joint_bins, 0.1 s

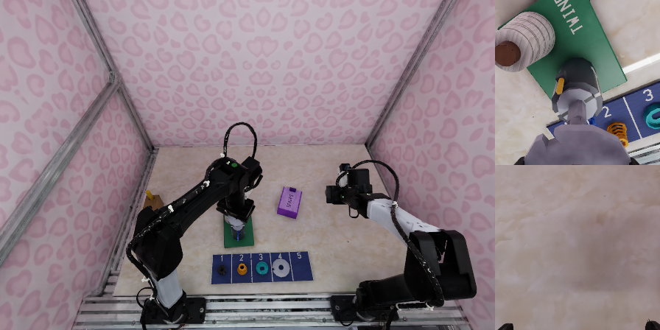R joints 2 84 47 -13 2 2, 382 -295 109, 64 0 -77, 0 -100 0, 80. L joints -39 101 93 -82 0 -13, 252 101 169, -1 0 -100, -43 -90 0, 62. Camera -115 61 884, 64 0 -77, -1 -100 -1

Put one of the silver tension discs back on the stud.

128 128 128 128 128 128 221 128 127 126 130 128 128 156
